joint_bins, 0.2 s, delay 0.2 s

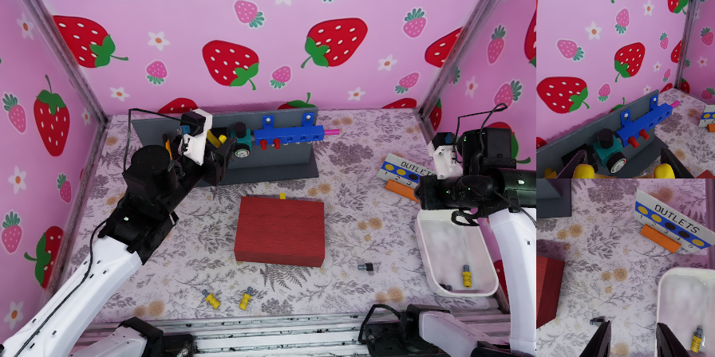R joints -6 65 78 -74 -3 -6, 255 -327 264, 50 0 -86, 0 -100 0, 39. L joints -27 63 56 3 5 4, 346 112 364, 84 -53 -11, -54 -84 -6, 56. Camera -90 42 874, 55 -4 -84, -5 -100 1

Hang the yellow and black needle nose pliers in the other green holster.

128 128 128 128 128 128 104 139 138 144 109 115 121 42
